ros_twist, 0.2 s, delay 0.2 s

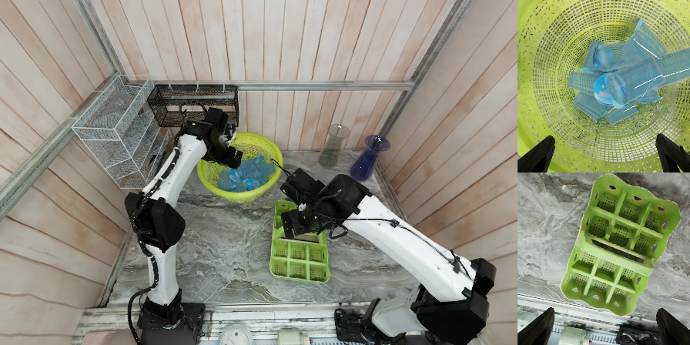R 222 -87 232, 24 6 -97, 28 -96 1, 94. L 472 178 224, 41 -14 -90, -30 -95 1, 94. Camera -51 28 799, 63 4 -77, 6 -100 0

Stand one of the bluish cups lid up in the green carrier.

right_twist: {linear: {x: 0.000, y: 0.000, z: 0.000}, angular: {x: 0.00, y: 0.00, z: 0.00}}
right_gripper: {position: 0.094}
left_twist: {linear: {x: -0.004, y: -0.023, z: -0.019}, angular: {x: 0.04, y: 0.05, z: -0.01}}
left_gripper: {position: 0.094}
